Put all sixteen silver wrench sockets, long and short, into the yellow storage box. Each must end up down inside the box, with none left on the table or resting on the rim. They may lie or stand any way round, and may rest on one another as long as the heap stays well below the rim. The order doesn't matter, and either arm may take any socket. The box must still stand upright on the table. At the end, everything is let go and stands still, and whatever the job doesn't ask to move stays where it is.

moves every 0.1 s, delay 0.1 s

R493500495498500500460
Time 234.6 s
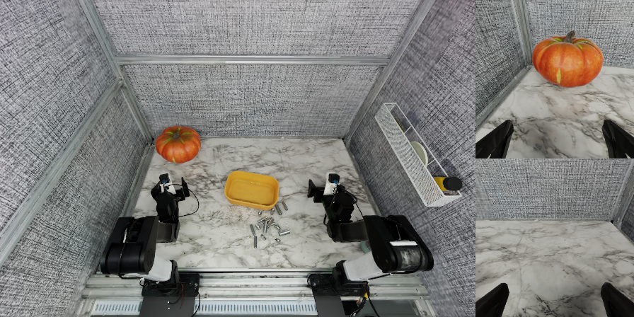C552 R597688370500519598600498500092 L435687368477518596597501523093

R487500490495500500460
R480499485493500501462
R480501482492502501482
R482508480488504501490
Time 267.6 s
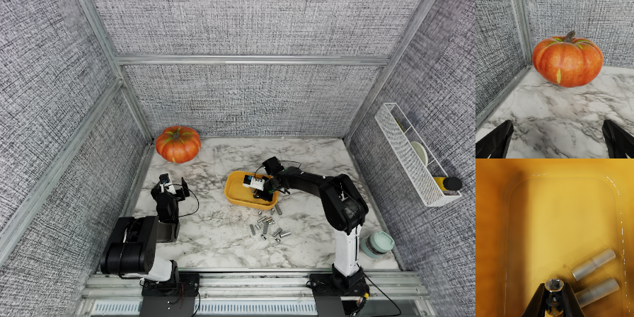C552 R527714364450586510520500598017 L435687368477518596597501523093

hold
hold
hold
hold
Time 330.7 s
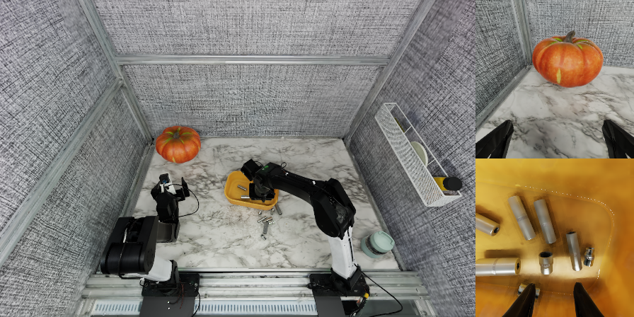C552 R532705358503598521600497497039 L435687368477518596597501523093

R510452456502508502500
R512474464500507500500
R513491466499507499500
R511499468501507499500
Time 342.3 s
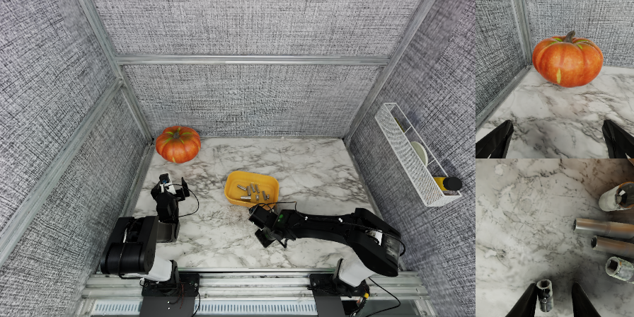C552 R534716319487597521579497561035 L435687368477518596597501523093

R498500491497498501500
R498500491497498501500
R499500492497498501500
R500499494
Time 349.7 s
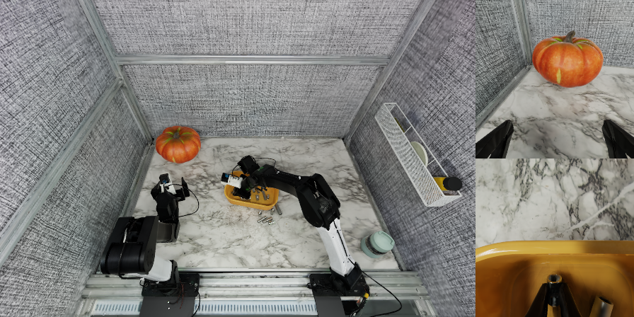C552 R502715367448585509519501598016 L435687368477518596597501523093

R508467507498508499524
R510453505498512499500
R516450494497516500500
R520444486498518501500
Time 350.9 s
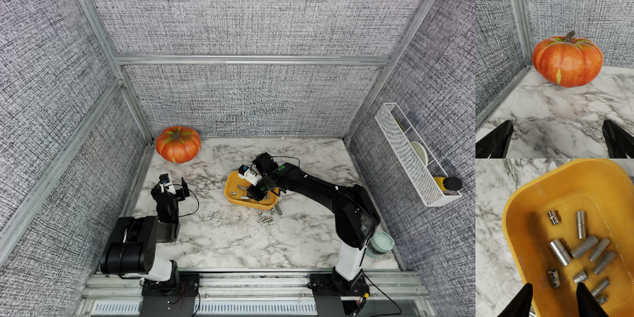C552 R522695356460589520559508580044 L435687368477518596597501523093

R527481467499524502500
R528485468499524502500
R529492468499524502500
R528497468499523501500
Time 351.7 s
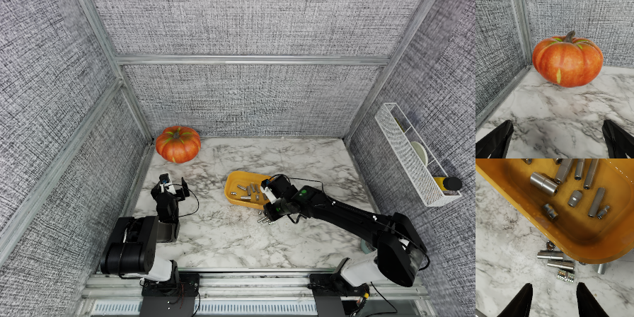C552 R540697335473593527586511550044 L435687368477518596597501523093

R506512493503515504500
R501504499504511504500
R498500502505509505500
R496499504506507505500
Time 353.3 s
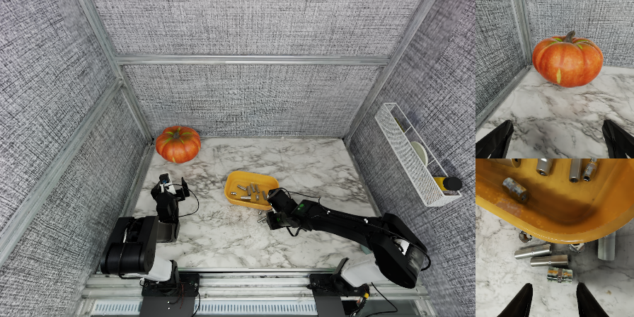C552 R543708332478593531594512531044 L435687368477518596597501523093

R499497500
R500497500
R500495501
R499495501
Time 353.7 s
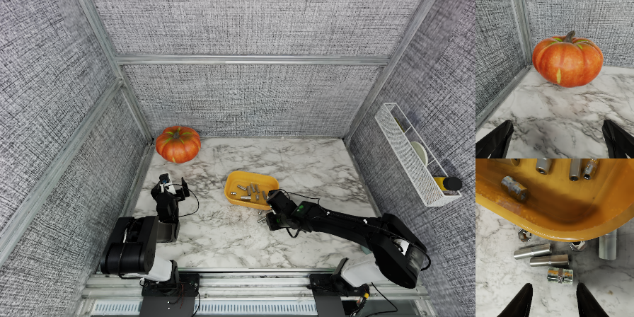C552 R543709332479592532595511530044 L435687368477518596597501523093

R499495501
R499498500
hold
hold
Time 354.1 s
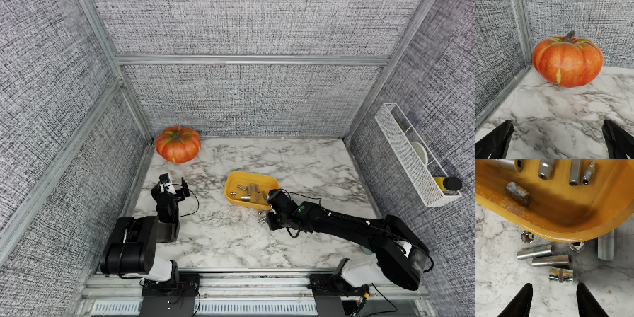C552 R543708332478592533595512530044 L435687368477518596597501523093

hold
R503504500501502493500
R506508500503503486500
R507513500503503487500
R507516502501503490500
R507514504501503494500
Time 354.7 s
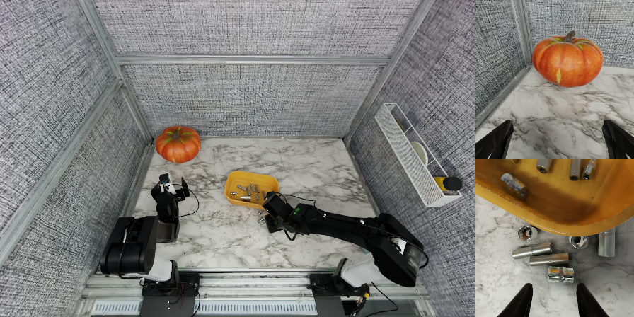C552 R543710331486592536595503530044 L435687368477518596597501523093

R504514503500502496500
R503515501500501497500
R503516500
R503516500
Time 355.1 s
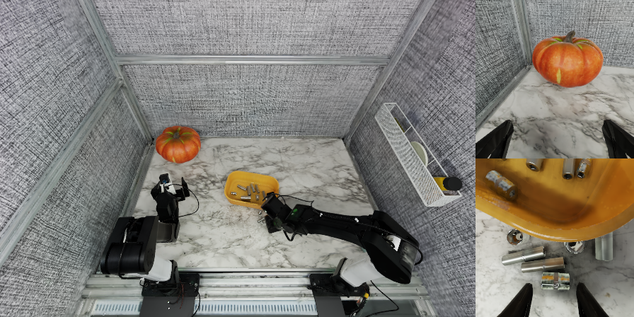C552 R544712332488592537596501529044 L435687368477518596597501523093

R502513500
R502510500
R502508500
R503508499
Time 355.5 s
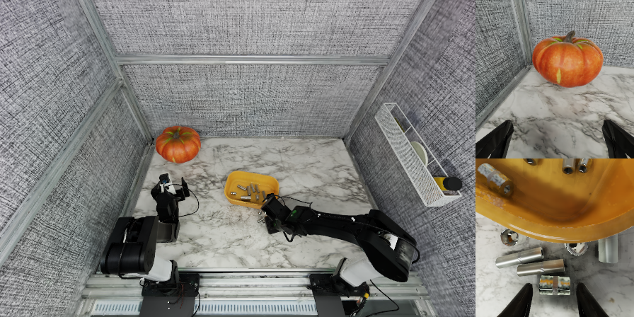C552 R544714332488592538596501529044 L435687368477518596597501523093

R503508499498501498500
R504508499498501497500
R503507499
R502503500
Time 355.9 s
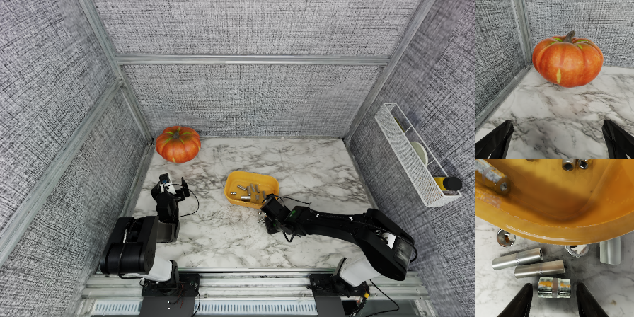C552 R544716332490592537596500528044 L435687368477518596597501523093

hold
hold
hold
R500500500500500500460
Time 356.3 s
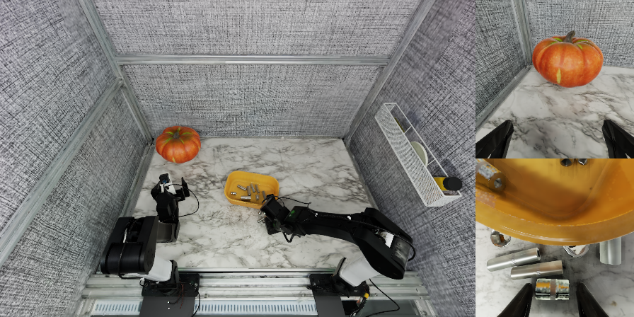C552 R544716332490593537596499528044 L435687368477518596597501523093

R500500500500500500460
R500500500500500500473
R500500500500500500473
R500500500500500500473
R500491500
R500482500
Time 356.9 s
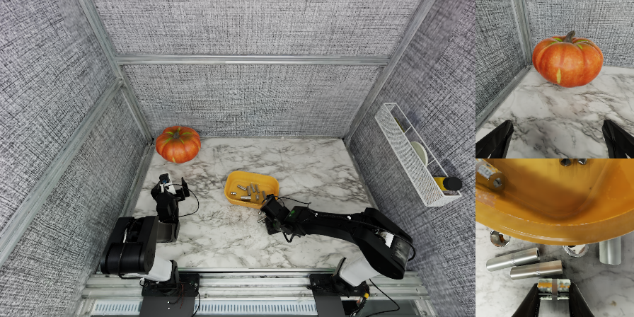C552 R544716332490593537596499528028 L435687368477518596597501523093

R500468500500506500490
R498455501501510502490
R498450503502514502490
R501454503501515501490
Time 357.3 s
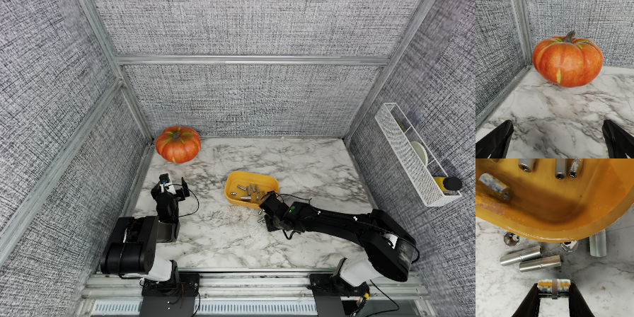C552 R544708333493593536597499523028 L435687368477518596597501523093

R504465507500516499490
R506471510499516499490
R505479517499517499490
R505487523499518498490
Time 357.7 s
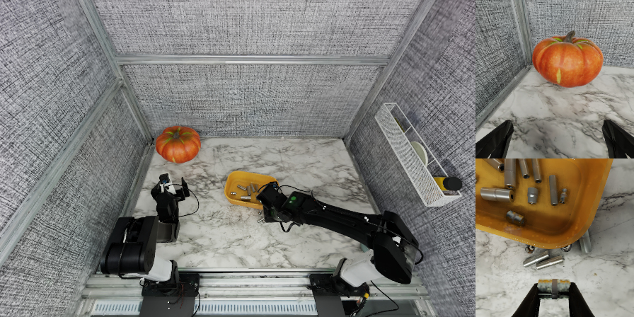C552 R542696336496592539600501509028 L435687368477518596597501523093

R505495529499519498490
R504498533499520498490
R503501535500520499490
R501502535501520500490
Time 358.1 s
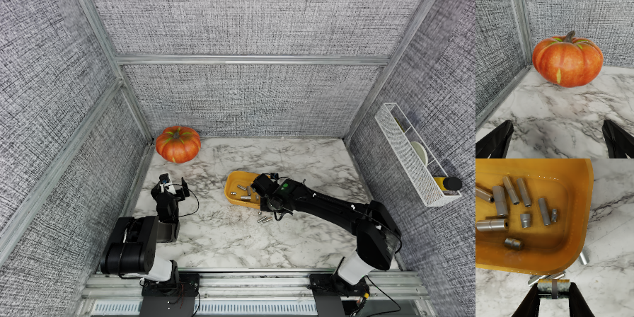C552 R540695346505593537599499488028 L435687368477518596597501523093

R502505534501520500490
R502507534501520500490
R502510534501520499490
R503512533501520499490
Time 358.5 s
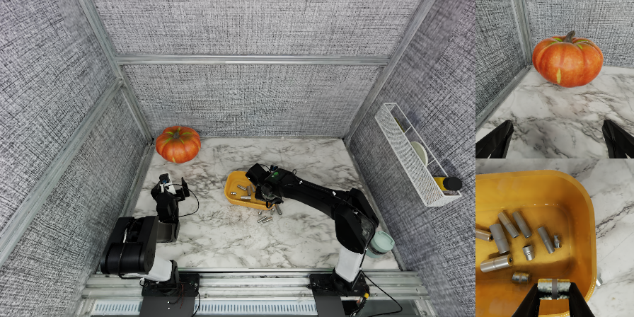C552 R539698356511593536596500472028 L435687368477518596597501523093

R503515531501519499490
R505517530500519499490
R506518526500517499490
R506518522500515499490
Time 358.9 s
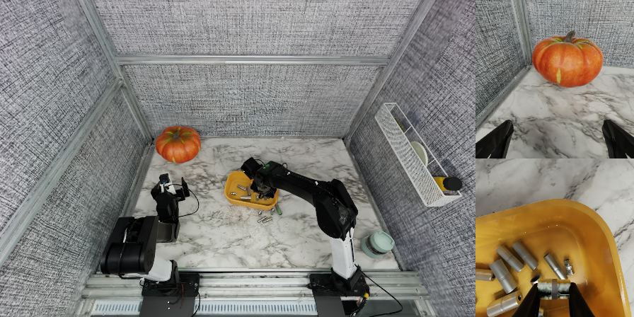C552 R538705368518593533588500453028 L435687368477518596597501523093

R507516516500512499490
R506510511501509499490
R506508509501506499490
R506507508501504499490
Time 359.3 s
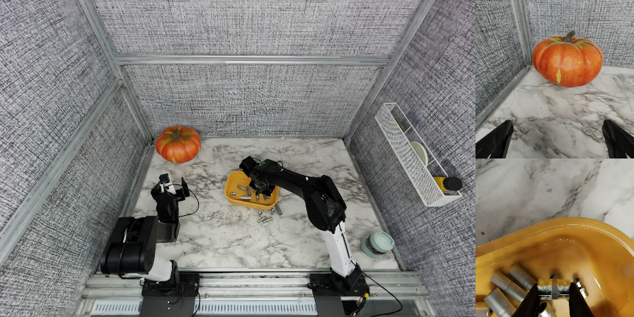C552 R538710371521593531584499445028 L435687368477518596597501523093

R506508509501503499490
R506509509501503499490
R505509510502502499490
R504508509
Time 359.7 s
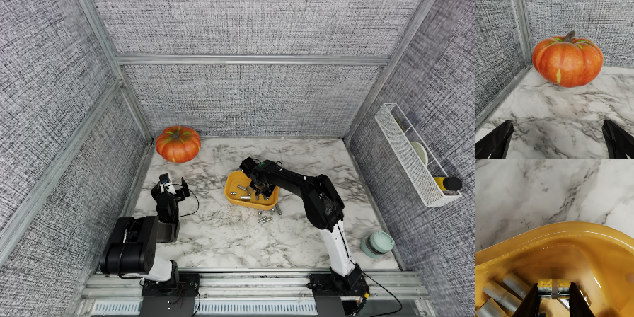C552 R539713372522593530583499444028 L435687368477518596597501523093

R504509509
R505508507
R506506506
R507505504
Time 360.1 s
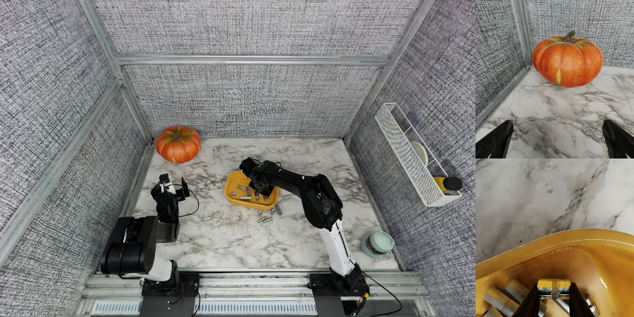C552 R538714373521593531583500444028 L435687368477518596597501523093

R507503504
R507503503
R507503503
R506503502
R504503501
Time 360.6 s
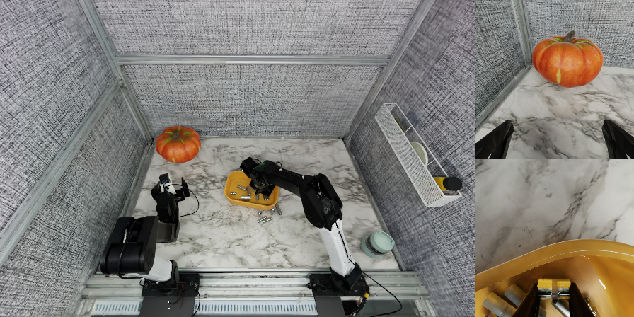C552 R539714374522592532582500443028 L435687368477518596597501523093

R502502500
hold
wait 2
R500501499499500500514
R500501499499500500507
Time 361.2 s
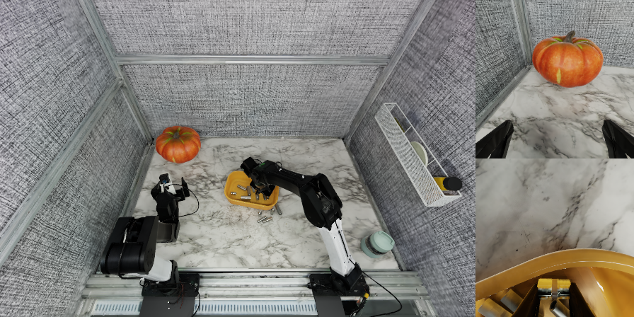C552 R540715374523592532582500443028 L435687368477518596597501523093

R500501499499500500506
hold
hold
hold
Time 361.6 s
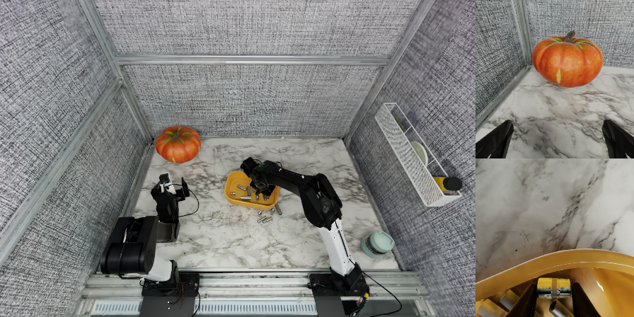C552 R540715374523592531582499443035 L435687368477518596597501523093

hold
R499491497
R498482495
R497468492501494500500
R495454491503488501500
R497445489505483502500
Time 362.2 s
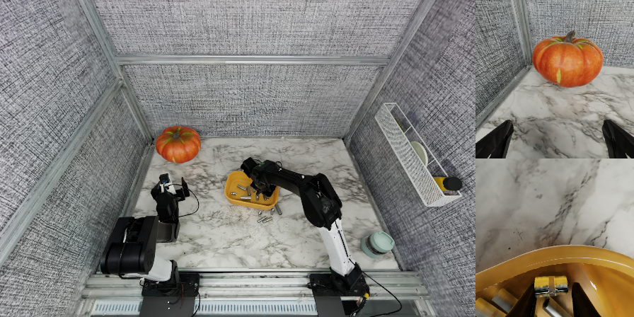C552 R541714373524592529583496444035 L435687368477518596597501523093

R498440486506480502500
R498446482506479502500
R498456480505479501500
R500466479505479501500
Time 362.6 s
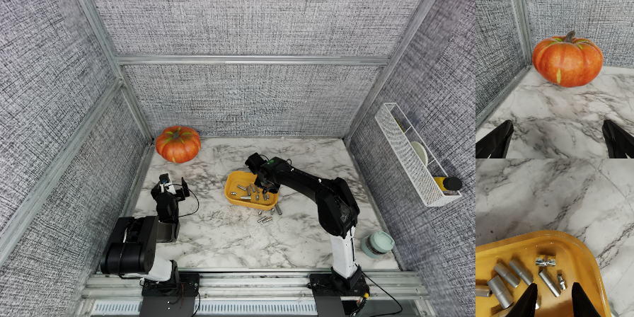C552 R543700369519591536591498458035 L435687368477518596597501523093

R500470480505480502500
R500474480506481503500
R498476482506481504500
R497481482506482505500
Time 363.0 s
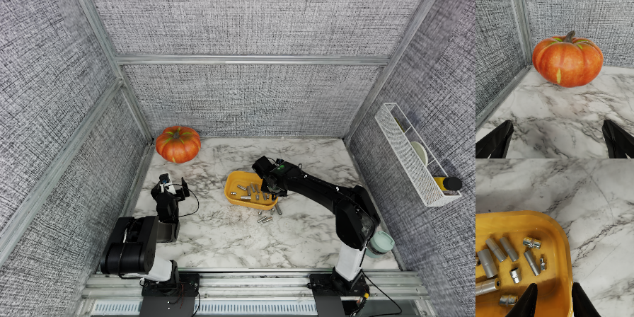C552 R547694361515591539596495474035 L435687368477518596597501523093

R497484483506483505500
R497488484506483506500
R497489485506483506500
R496492486507483506500
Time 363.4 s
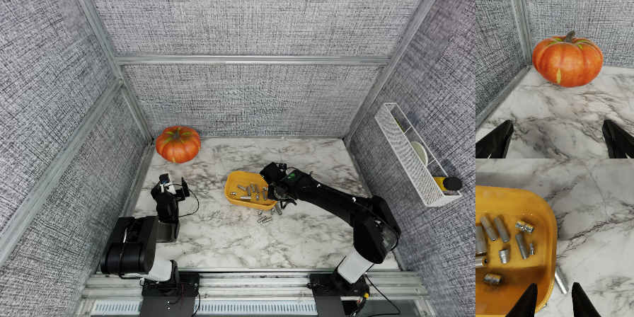C552 R551694355510590542599495488035 L435687368477518596597501523093

R496494488507484506500
R496497489507484506500
R495498490507484506500
R495501492507484507500
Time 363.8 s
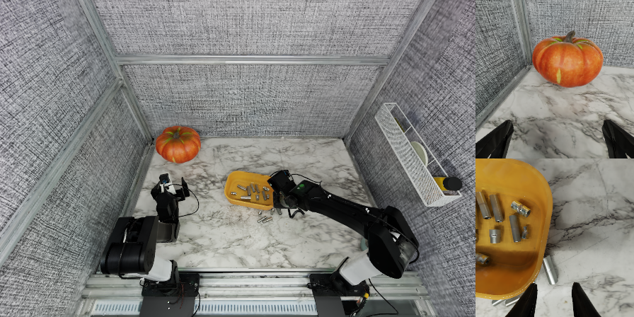C552 R555697349504590544600495501035 L435687368477518596597501523093

R495503493507485507500
R493505496507485507500
R492505499507486507500
R490502503508488508500
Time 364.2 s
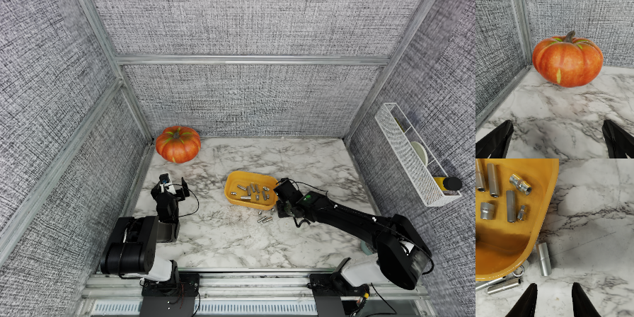C552 R557703343498590544599494516035 L435687368477518596597501523093

R487499506508490508500
R485496508508491508500
R485495509507493508500
R486496509506494507500
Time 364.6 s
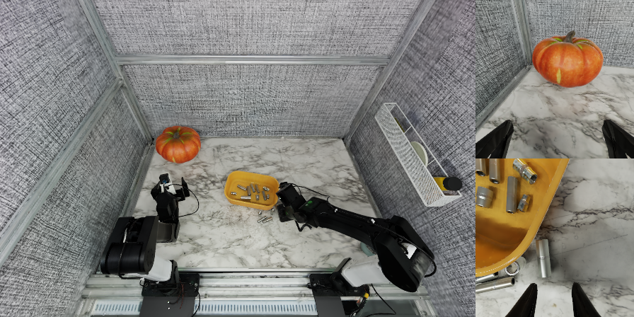C552 R557706343494589546597495523035 L435687368477518596597501523093

R488498508505494506500
R488500507505494506500
R490503505504495505500
R490500504503496505500
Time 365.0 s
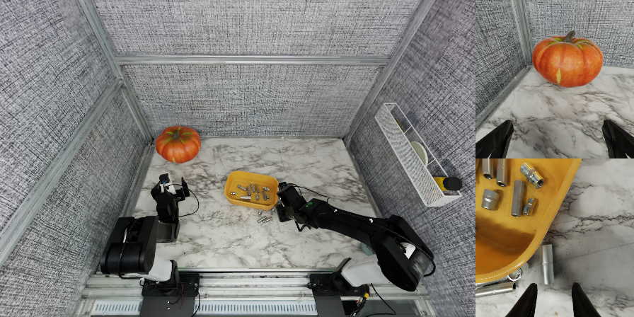C552 R556708344491588547596496527035 L435687368477518596597501523093

R490497505503497505500
R490494505504498506500
R491494505503498506500
R491494504503498505500
